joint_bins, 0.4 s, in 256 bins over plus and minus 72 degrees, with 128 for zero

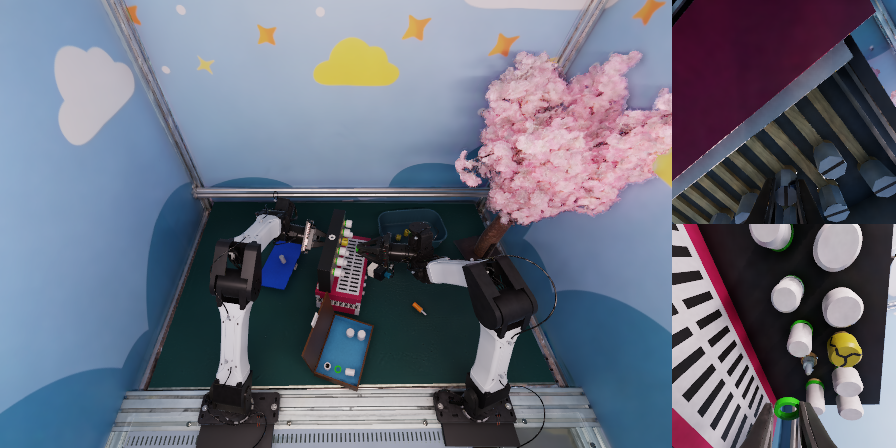R joints 19 112 58 35 -57 -91, 402 -25 154, 25 95 -17, 29 9 95, 20. L joints -9 130 102 -48 81 -65, 425 66 167, -12 -98 -14, 76 -19 62, 15. Camera -131 65 903, 65 -1 -76, -1 -100 1

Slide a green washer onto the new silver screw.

130 131 131 129 130 130 37 128 128 128 128 128 128 24
